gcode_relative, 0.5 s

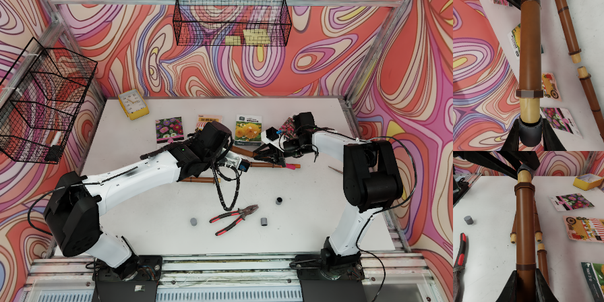R 335 -97 133, 0 93 -36, 100 0 2, 19. L 333 28 193, 72 -24 -65, -54 39 -75, 21. Camera -144 14 854, 57 -1 -82, -1 -100 1

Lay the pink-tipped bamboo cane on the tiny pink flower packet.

T1 G91 G1 X0.0 Y0.1 Z0.0 A0.0 B0.0 C0.0 S0.0
T2 G91 G1 X-1.1 Y-5.3 Z-1.5 A9.1 B-8.0 C12.6 S0.3
